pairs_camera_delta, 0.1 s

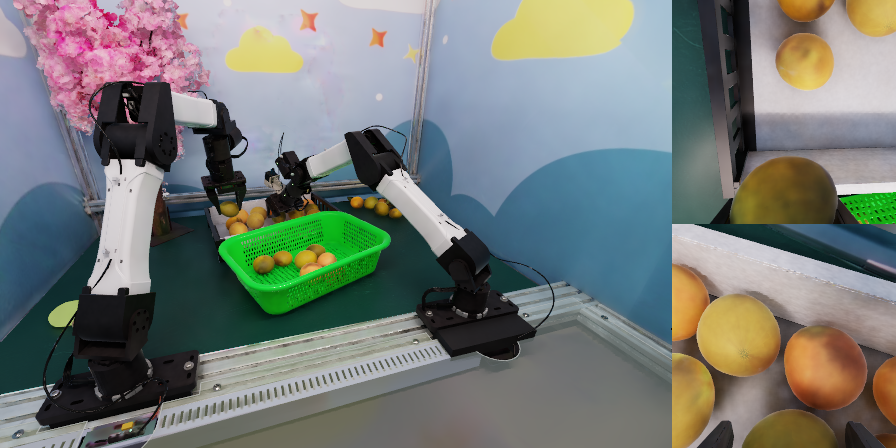R -199 -41 1037, -51 44 74, 69 -31 66, 61. L -290 -44 824, -2 84 54, 89 -24 40, 49. Camera 432, 0 -91 -40

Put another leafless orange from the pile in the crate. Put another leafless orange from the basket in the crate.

R: position x=+17 y=-10 z=-17 rotation rx=-1.6 ry=+1.1 rz=-1.4 grip=-1 | L: position x=+13 y=+0 z=+21 rotation rx=+1.2 ry=-2.8 rz=-2.6 grip=-6
